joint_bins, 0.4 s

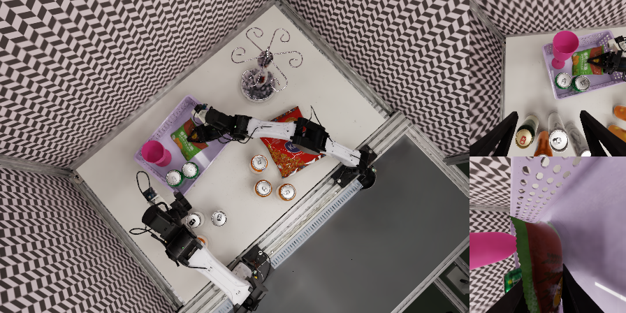R joints 34 144 112 -3 -23 65, 512 118 56, 41 75 -53, -11 -53 -84, 32. L joints 8 82 89 -60 8 10, 362 334 263, 59 -5 -81, -8 -100 0, 89. Camera 210 164 1382, 10 -9 -99, -66 -75 0

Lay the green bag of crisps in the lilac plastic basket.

129 128 128 128 128 128 85 128 128 128 128 128 128 255
